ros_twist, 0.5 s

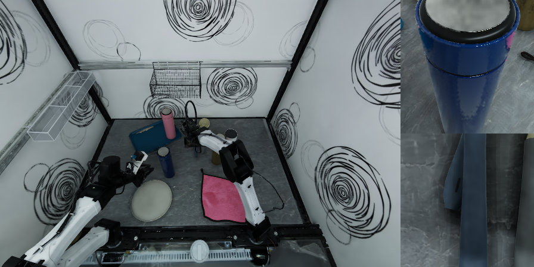R 481 -43 70, 50 5 -87, 9 -100 0, 84. L 253 166 184, 61 -63 -48, -70 -71 3, 24. Camera -133 -56 881, 65 -2 -76, -2 -100 0

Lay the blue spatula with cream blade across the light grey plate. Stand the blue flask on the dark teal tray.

right_twist: {linear: {x: -0.003, y: 0.000, z: -0.001}, angular: {x: 0.01, y: 0.01, z: 0.00}}
right_gripper: {position: 0.084}
left_twist: {linear: {x: 0.002, y: -0.001, z: 0.001}, angular: {x: 0.00, y: -0.01, z: -0.01}}
left_gripper: {position: 0.024}
